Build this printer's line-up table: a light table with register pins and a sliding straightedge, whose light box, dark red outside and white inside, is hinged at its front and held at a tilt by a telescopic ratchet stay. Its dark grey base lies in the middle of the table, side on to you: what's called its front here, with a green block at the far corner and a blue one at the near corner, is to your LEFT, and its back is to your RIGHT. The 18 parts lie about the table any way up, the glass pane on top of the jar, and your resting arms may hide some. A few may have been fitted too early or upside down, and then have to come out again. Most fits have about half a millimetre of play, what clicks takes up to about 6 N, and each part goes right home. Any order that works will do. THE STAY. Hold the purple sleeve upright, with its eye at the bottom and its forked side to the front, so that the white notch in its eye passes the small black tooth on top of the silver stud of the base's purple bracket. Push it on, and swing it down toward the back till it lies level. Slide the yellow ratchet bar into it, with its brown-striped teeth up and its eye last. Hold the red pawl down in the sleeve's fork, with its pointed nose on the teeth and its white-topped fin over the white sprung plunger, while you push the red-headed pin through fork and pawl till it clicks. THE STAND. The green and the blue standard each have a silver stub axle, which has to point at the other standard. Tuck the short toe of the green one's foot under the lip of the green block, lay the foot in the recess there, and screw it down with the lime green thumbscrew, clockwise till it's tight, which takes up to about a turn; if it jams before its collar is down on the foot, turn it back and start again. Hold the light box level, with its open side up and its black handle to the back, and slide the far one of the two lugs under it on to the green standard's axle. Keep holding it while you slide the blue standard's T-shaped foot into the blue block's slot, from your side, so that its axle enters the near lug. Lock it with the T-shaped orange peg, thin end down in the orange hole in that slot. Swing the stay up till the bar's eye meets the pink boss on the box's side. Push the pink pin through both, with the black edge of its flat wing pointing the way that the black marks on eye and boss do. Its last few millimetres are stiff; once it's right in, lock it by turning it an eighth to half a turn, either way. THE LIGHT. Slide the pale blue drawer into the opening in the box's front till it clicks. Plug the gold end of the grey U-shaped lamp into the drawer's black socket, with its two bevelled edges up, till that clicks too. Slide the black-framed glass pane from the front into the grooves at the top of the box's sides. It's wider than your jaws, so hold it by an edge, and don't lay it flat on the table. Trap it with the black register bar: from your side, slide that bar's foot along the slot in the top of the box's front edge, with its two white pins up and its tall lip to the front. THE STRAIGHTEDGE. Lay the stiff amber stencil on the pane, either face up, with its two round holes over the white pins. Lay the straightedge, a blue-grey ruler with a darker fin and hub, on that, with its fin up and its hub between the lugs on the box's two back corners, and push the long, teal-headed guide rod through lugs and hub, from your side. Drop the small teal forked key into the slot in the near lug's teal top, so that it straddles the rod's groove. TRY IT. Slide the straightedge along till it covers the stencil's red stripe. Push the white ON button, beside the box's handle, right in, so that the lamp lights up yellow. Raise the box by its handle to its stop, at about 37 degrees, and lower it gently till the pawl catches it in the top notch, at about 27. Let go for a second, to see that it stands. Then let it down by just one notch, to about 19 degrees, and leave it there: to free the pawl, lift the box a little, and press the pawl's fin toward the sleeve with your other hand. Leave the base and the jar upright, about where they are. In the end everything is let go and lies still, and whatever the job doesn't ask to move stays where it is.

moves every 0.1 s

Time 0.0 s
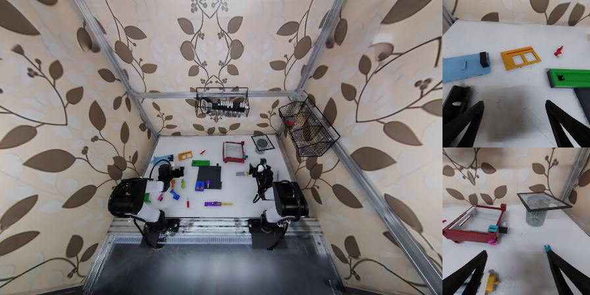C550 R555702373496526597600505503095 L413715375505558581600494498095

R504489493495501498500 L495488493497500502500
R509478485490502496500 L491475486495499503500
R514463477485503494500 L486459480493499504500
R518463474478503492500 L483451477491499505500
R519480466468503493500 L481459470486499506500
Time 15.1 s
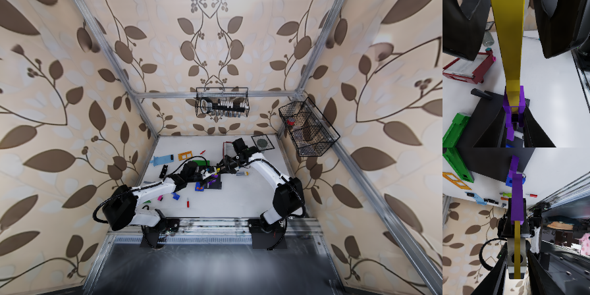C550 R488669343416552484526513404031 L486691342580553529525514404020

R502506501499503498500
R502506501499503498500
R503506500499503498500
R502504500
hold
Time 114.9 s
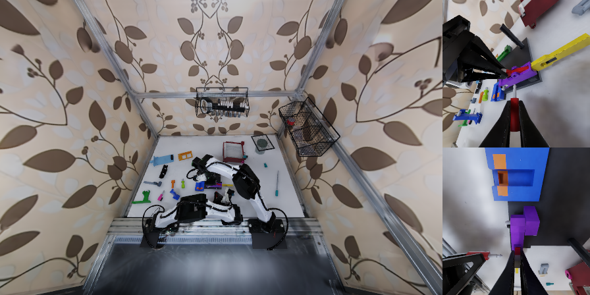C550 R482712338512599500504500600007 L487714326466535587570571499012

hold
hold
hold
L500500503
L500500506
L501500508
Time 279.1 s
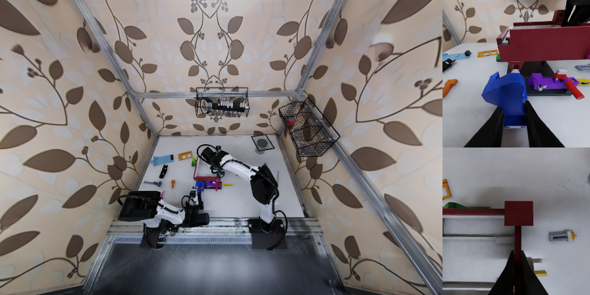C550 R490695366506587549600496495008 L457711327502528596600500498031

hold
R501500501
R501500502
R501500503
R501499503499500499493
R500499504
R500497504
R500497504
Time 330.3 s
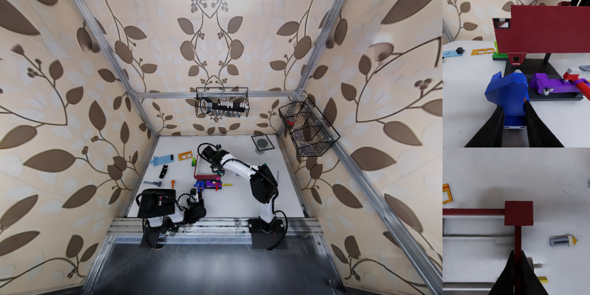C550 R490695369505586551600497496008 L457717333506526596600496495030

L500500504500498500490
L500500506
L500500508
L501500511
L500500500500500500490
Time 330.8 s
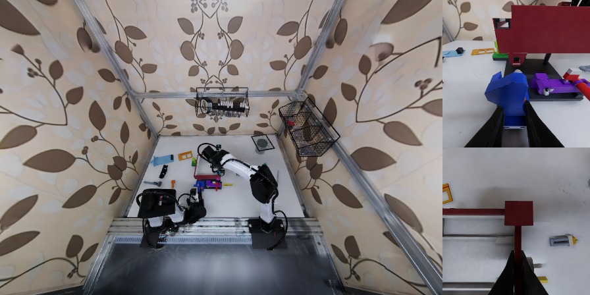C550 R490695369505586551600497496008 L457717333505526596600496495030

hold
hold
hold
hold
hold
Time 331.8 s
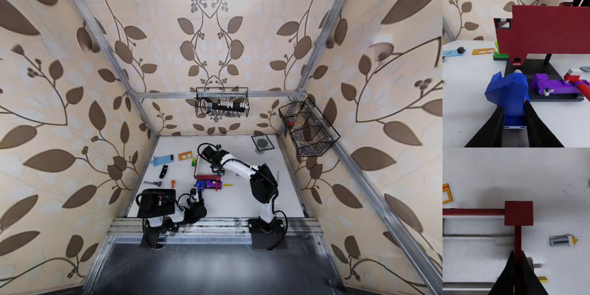C550 R490695369505586551600497496008 L457717333505526596600495497030

L502501502
L502501504
L502501506
L502501508
L502500510
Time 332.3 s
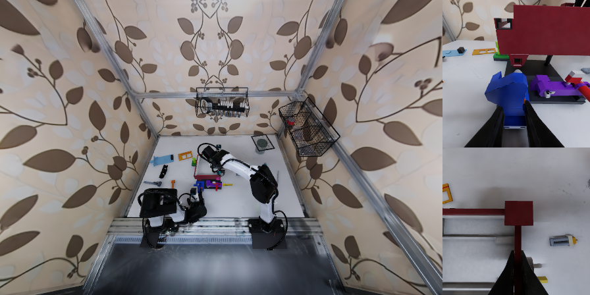C550 R490695369505586551600497496008 L457717334504526597600495498030

L502500510
L502500511
L502500510
L502501510
L502501510
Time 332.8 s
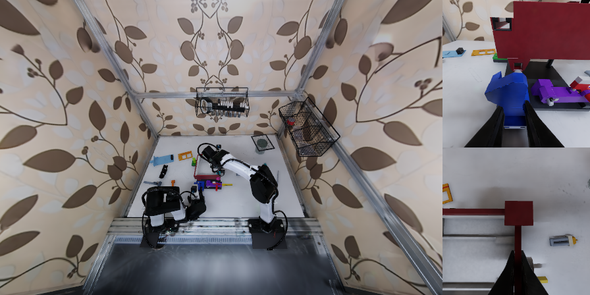C550 R490695369505586551600497496008 L457717337503526597600495498030

L502500508
L502500505
L502501503
L502501503
L502501503
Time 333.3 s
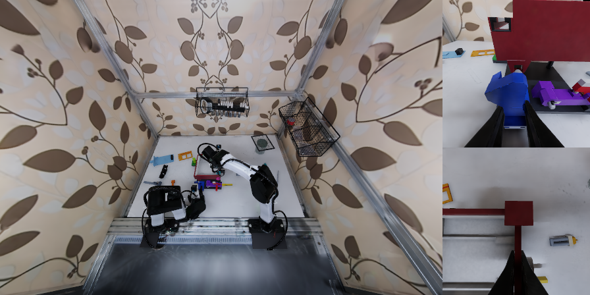C550 R490695369505586551600497496008 L457717338503526597600495498030

L502501503
L502501502
L502501501
hold
hold
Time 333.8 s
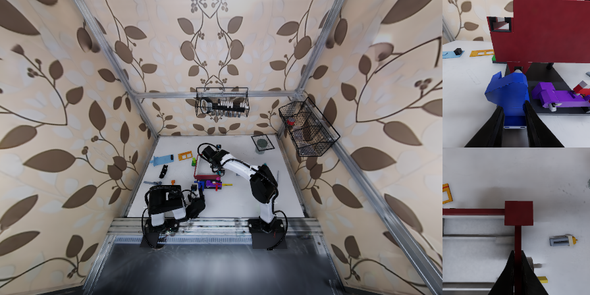C550 R490695369505586551600497496008 L457717339504526597600495498030

hold
hold
R500499500498501500493
R499498500
R499498500
hold
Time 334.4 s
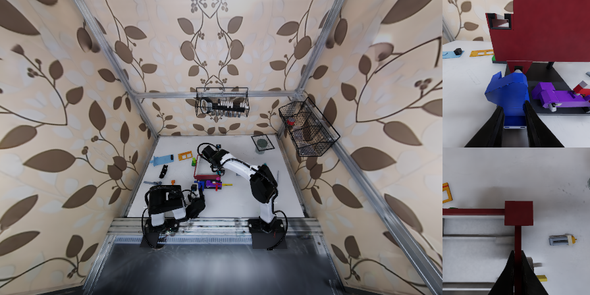C550 R490695369505586550600497496008 L457717339504526597600495498030

hold
hold
hold
hold
hold
hold
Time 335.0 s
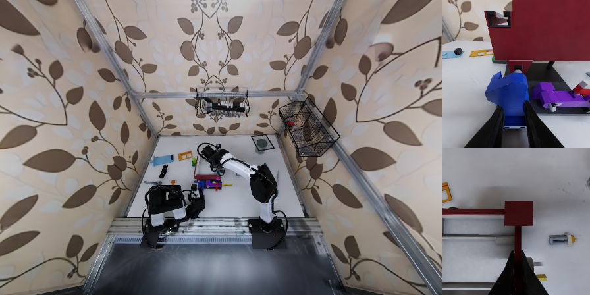C550 R490694369505587550600497496008 L457717339504526597600495498030

hold
hold
R499500502
R499500502
hold
hold
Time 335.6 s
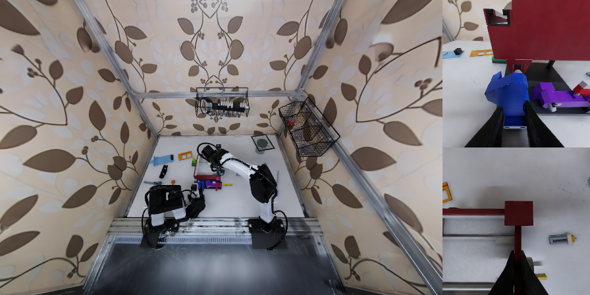C550 R490694369505587549600497495008 L457717339504526597600494498030

hold
L501500503500500499490
L500499506
L500499508
L501499509
L501499510
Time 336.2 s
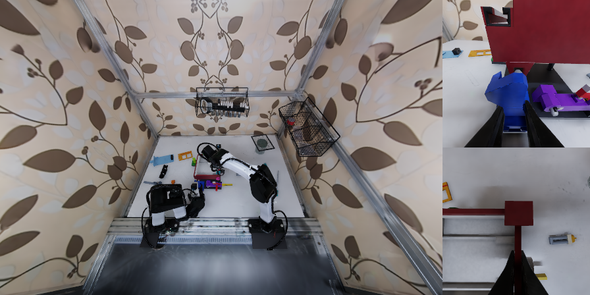C550 R490694369505587549600497495008 L458717341504526597600494498030

L501499511
L501499512501499499490
L501498513
L501498511
L501498508
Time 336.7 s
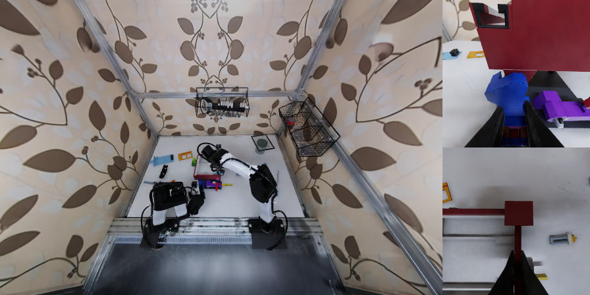C550 R489695369505587549600497495008 L458717344504526597600493498030

L501498505
L501498505
L500498504
L500498504
L501498504
L501498504
L501498504
R500500500500500500527 L500499502501499500527
R500500500500500500527 L499500500500500500527
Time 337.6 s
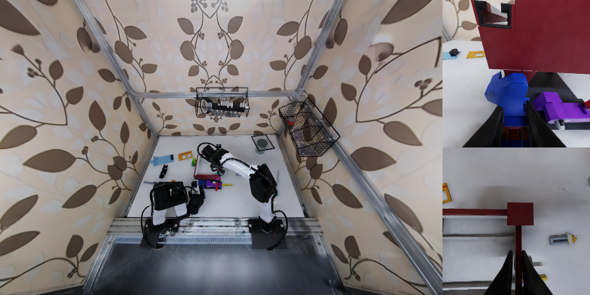C550 R490695369506587549600496494023 L458717344504526597600493498044

R499500500500500501520 L499500500500500500523
R497500500
R496490494 L498496489
R495480488 L496493478
R504466478499495502500 L490490476498499503500
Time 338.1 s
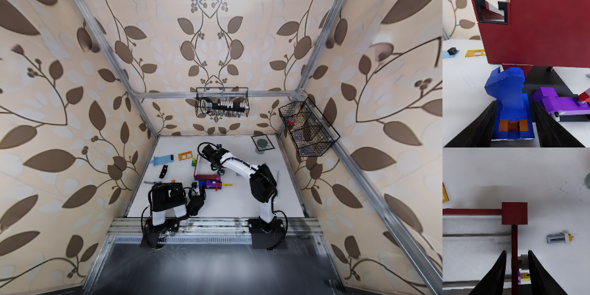C550 R491693369507587549600495494033 L459716341507527596600493495056

R513455469497491502500 L483488480496497505500
R532452458492481502500 L472490489492495509500
R547457451487471501500 L465496491489495514500
R562474447480464499500 L461500493486496517500
R570489448475460496500 L461502494483498518500
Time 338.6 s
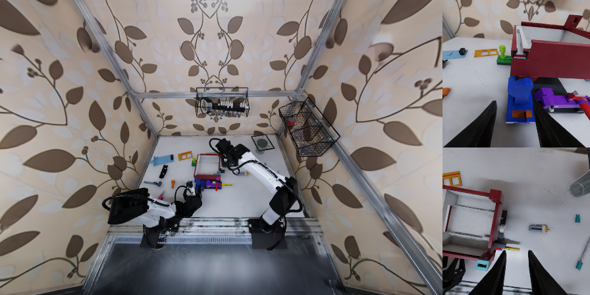C550 R509674356496591542599498515033 L452709338504536593600493498056

R563500449477457500500 L459501494479498518500
R555505448480455505500 L457498492476499518500
R545504450488458511500 L454498491471499516500
R536498455496461516500 L451500490467499515500
R526496461503464518500 L453505490464500515500
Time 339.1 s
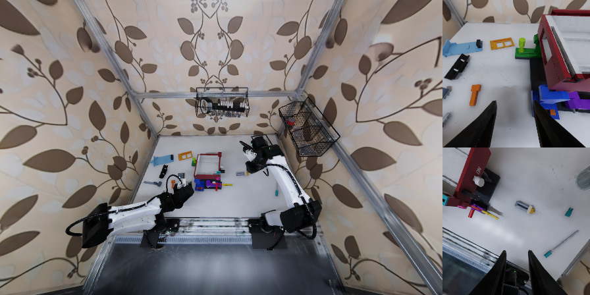C550 R537673342480595523587506548033 L437703340494560580600502506056

R521496466507467518500 L459508490462502514500
R517496471512470517500 L465511492460504513500
R514496474516473516500 L469511495459504511500
R511496478519476515500 L473512499458504510500
R508495482521478515500 L475514501456504509500
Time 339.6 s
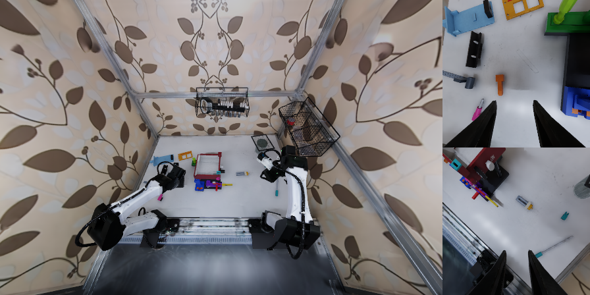C550 R553672332464588531575508566033 L421706344480589541598518509056

R505497487523480516500 L478515503456504507500
R503498492525481518500 L480511504458503504500
R495504502528484523500 L481511504459501498500
R489507513531487528500 L481510502458498494500
R484503514525490524500 L481508500459495489500
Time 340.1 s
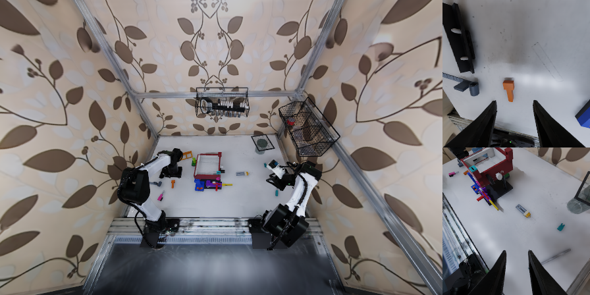C550 R560677330444570544566505575033 L413713354480598493598520505056

R486494514520493516500 L483507499459494485500
R488486510516496509500 L486504496462493482500
R489489506511497508500 L488501494463492480500
R490491504507498507500 L496495485472495485500
R490493502506499507500 L503489478480499490500
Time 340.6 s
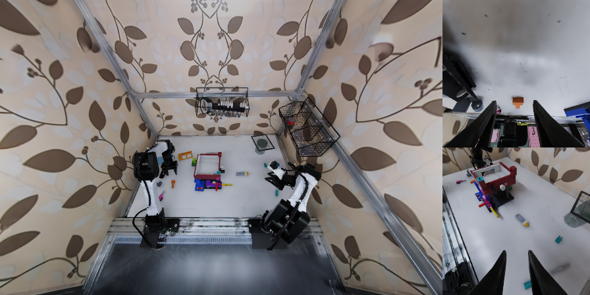C550 R559676333438561550562499578033 L404720362502591458599504514056

R492494502504500507500 L507484473486502495500
R494495501503500505500 L508484479490503497500
R496495501502500503500 L506486484492502499500
R497497500 L505487486493502499500
R498499499 L504488488495502499500
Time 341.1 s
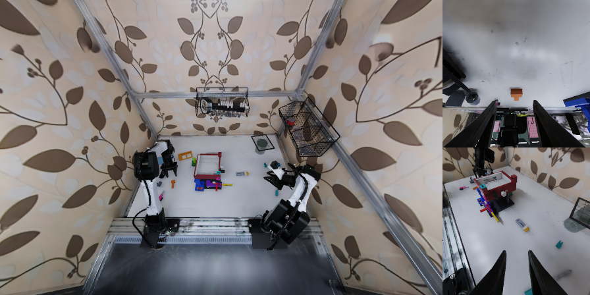C550 R557675333435556552562499578033 L406718358505587451599501513056

L502491491496501500500
L500493494
L500495497
L499497500
L499498501
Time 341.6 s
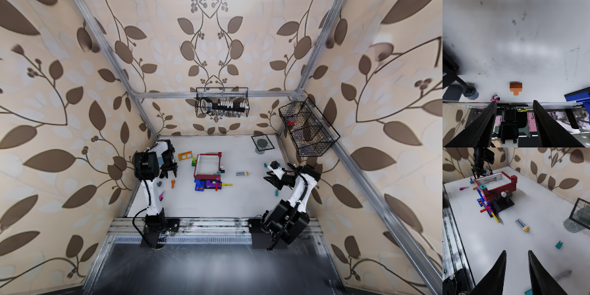C550 R557675333435556552562499578033 L407717355505585448599502512056

L499498502
L499498502
L499499502
hold
hold
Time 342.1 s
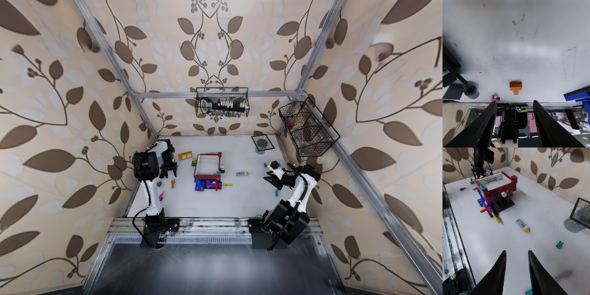C550 R557675333435556552562500578033 L406716355505586448599501512056

hold
L501507496501500500494
L502513492500500500494
L502514491
L502516493
L502517495
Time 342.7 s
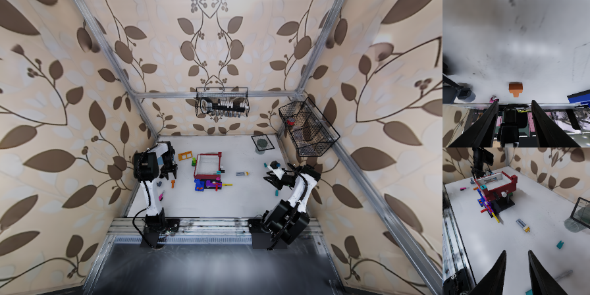C550 R557675333435556552562500578033 L407719352505585447599501511051

L501516495
L501513497
L501512498
L501511498
L501512496
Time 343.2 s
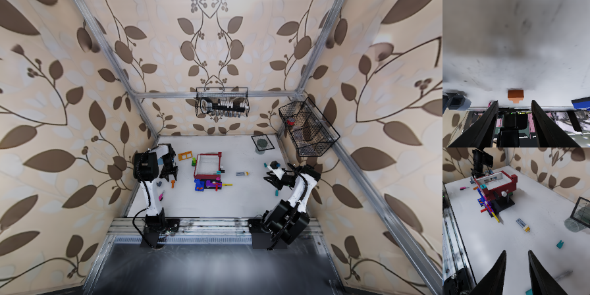C550 R557675333435556551562500578033 L407722351505585448599501511051

L501513496
L501512496
L501509498
L501507499
L501505499
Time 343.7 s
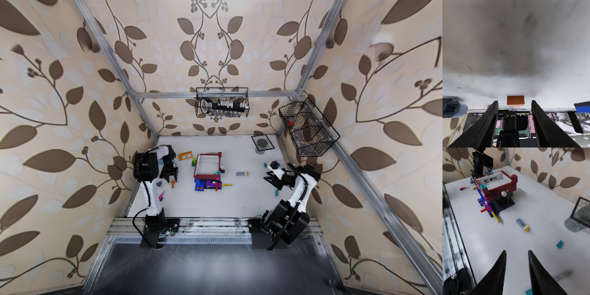C550 R557675333435556551562500578033 L407724350505585448599501511051

L501505499
L500505498
L500504499
L500503499
hold
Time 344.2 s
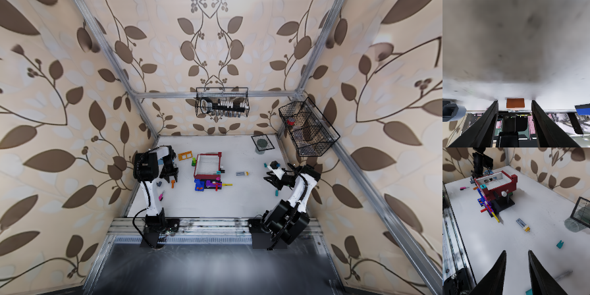C550 R557675333435556551562500578033 L407725350505586449599501512051

hold
hold
hold
L500500499500500500460
L500500500500500500460
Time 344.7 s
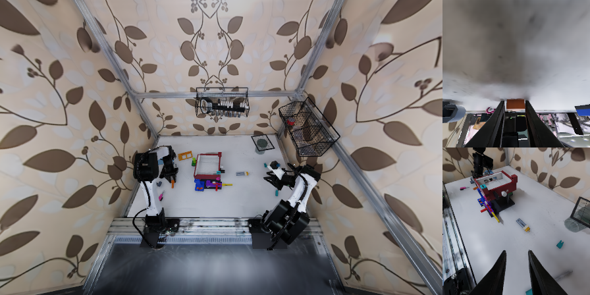C550 R557675333435556551562500578033 L407725350505586449599502512027

L500500500500500500470
L500499500500500500478
L500500500500500500478
L500500500500500500478
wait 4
L500487500
L500474500
L508462493506505506490
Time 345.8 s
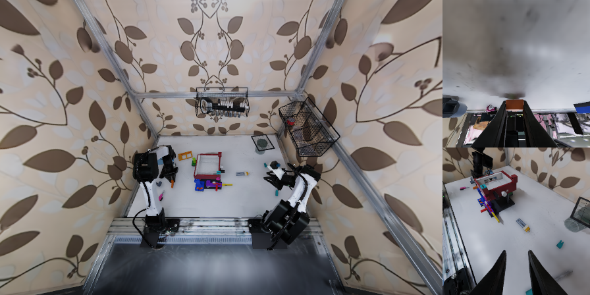C550 R557675333435556551562500578033 L408723350504587450599502512023

L516454486511509512490
L528459475520514517490
L533470469526516521490
L532482472532513518490
L531487483539510514490
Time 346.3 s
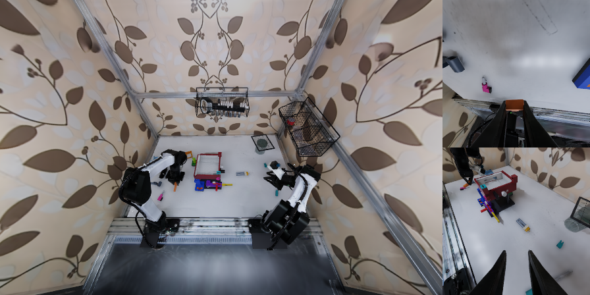C550 R557675333435556551562500578033 L422708336479596480598519490023

L531488493543505506490
L534488499545503500490
L536488506545501496490
L538489510544500494490
L539490516545499492490
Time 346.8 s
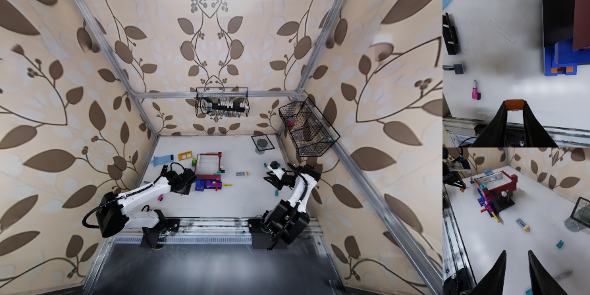C550 R557675333435556551562500578033 L436704328481593531596524486023

L540489519546498491490
L539488523545496487490
L539485526543495484490
L534484526537494482490
L531483524532495481490
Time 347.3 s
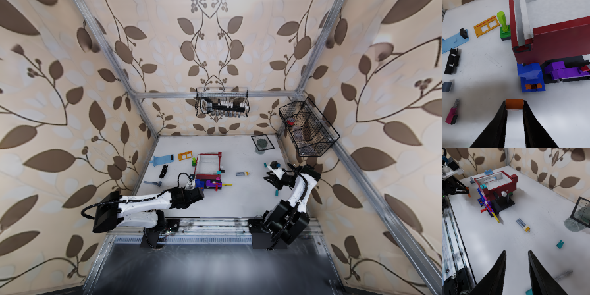C550 R557675333435556551562500578033 L449704331493572569598517492023

L526486520526495483490
L522489517522496486490
L519492514518497488490
L517495512516497490490
L513498510513497492490
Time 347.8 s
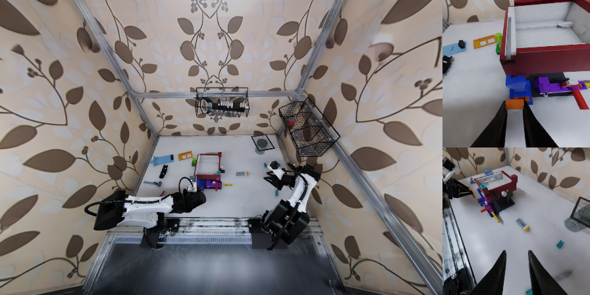C550 R557675333435556551562500578033 L455704334501558581600506495023

L511499509510497494490
L508499508508498495490
L507500507507498496490
L505502506506498497490
L504503506505498498490
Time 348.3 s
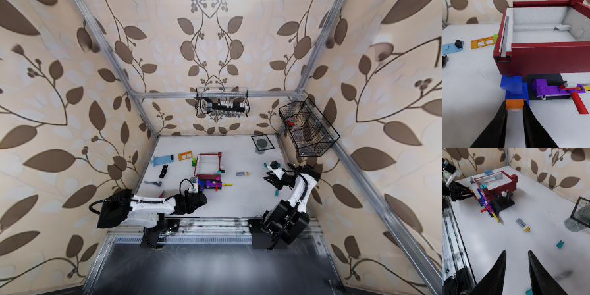C550 R557675333435556551562500578033 L456706335502555584600502496023

L504503505505498498490
L504503505505498498490
L503501505505498499490
L503499505504499499490
L503497505504499499490
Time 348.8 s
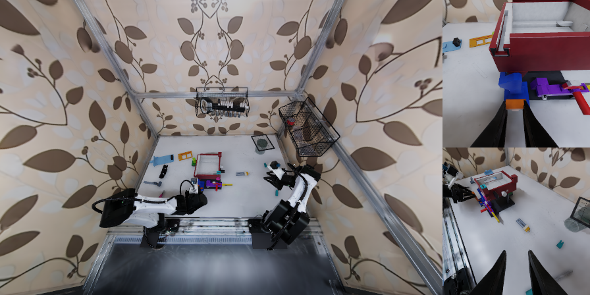C550 R557675333435556551562500578033 L456708335503555584600501496023

L503496505504499499490
L502497505504498499490
L502497505504498500490
L501498504504499500490
L501497503
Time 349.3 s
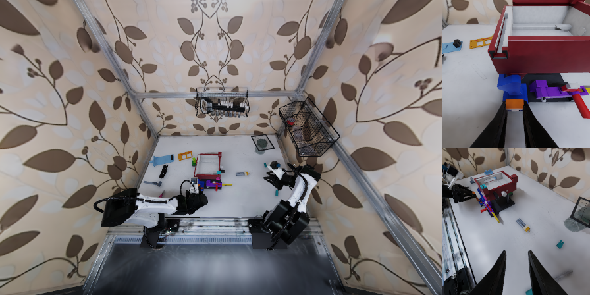C550 R557675333435556551562500578033 L457708335502552585600501497023

L500497502
hold
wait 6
L501502500499499499490
L502503500499499497490
L502505500
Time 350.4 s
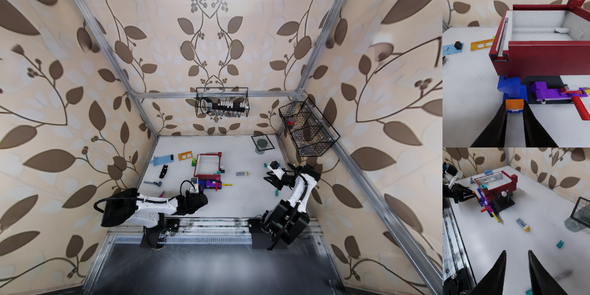C550 R557675333435556551562500578033 L457708336502551586600500497023

L502507500
L502506500
L502504500
L502502500
L502502499
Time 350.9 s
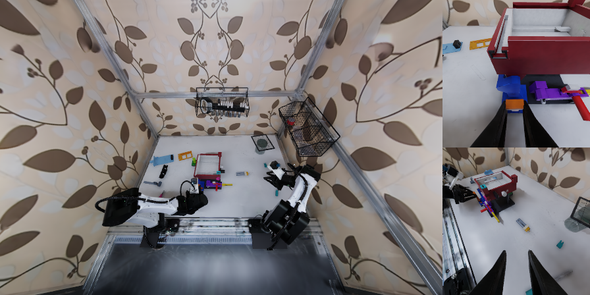C550 R557675333435556551562500578033 L457709336503551586600500497023

L502502499
L502502499
L501502500
L501502500
L502502499
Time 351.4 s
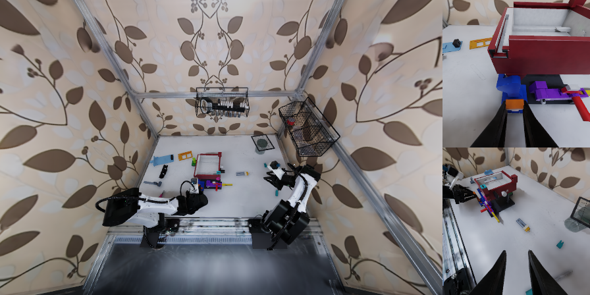C550 R557675333435556551562500578033 L457709336503551586600499498023

L501502499
hold
hold
hold
hold
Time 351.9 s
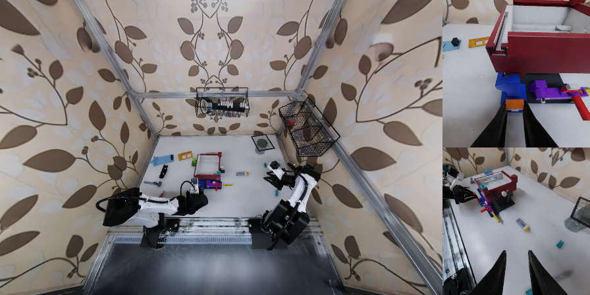C550 R557675333435556551562500578033 L458709336503551586600498498024

L501500500
L502499499
hold
hold
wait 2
L500501500
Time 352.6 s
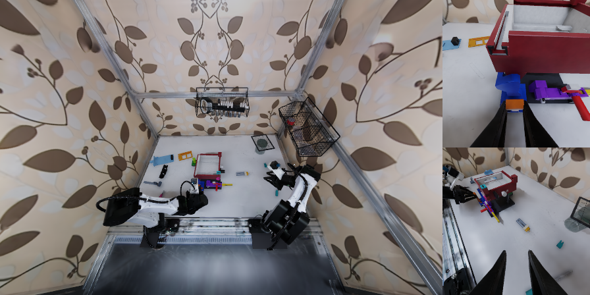C550 R557675333435556551562500578034 L457709336503552586600498498024

L500502500
L500503501
L500504501
L500504501
L499505501
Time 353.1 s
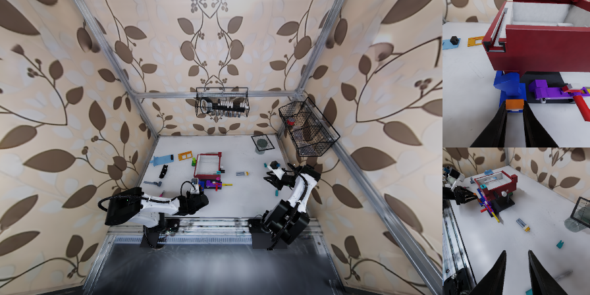C550 R557675333435556551562500578034 L458711336503552586600498498024

L498504500
L498503500
L498502501
L498502500
L498502500
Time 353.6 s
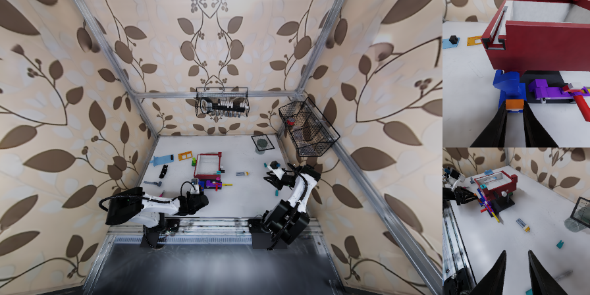C550 R557675333435556551562500578034 L458711336503552586600497498024

L498502500
L498501501
hold
hold
hold
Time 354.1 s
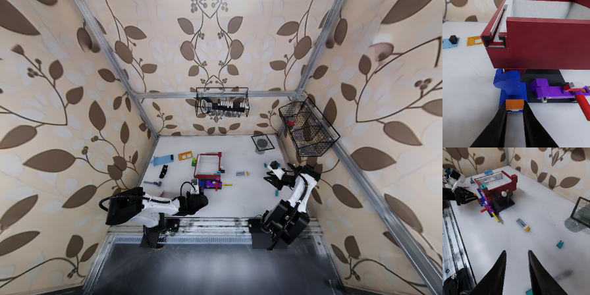C550 R557675333435556551562500578034 L458711336503551586600498498024

hold
L500500501
L500500502
L499501503
L499501504
